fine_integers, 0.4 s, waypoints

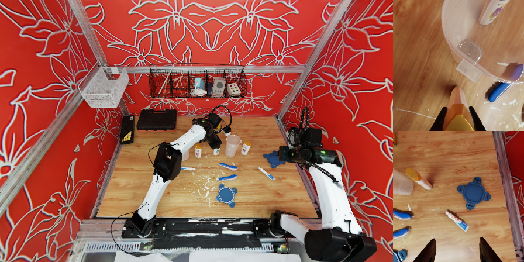R 271 -351 232, 56 -6 -83, -11 -99 0, 51. L 415 -61 99, 15 -42 -89, -91 -42 5, 24. Camera -128 62 873, 65 0 -76, 0 -100 0
27126,-35093,23168,29683,-1588,9190,5066,41542,-6105,9904,23768,-14957,5244,2414

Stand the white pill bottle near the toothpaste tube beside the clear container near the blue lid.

27131,-35104,23185,29679,-1593,9196,5194,42927,-6169,8306,23858,-14855,6043,1418
